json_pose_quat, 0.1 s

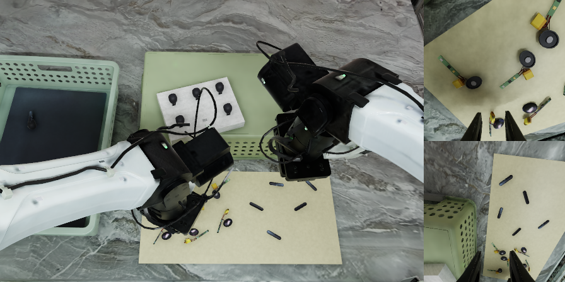R 253 -160 117, 10 0 -100, -99 -9 -9, 33. L 189 36 32, 4 -3 -100, -49 -87 1, 26. Camera 4 9 712, 43 -6 -90, -3 -100 6
{"right": {"position": [0.253, -0.160, 0.117], "rotation": [0.032, -0.736, 0.675, -0.035], "gripper": 0.033}, "left": {"position": [0.189, 0.036, 0.032], "rotation": [0.009, 0.967, -0.253, 0.023], "gripper": 0.026}}

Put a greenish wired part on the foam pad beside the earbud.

{"left": {"position": [0.177, 0.044, 0.029], "rotation": [-0.005, 0.965, -0.261, -0.007]}}
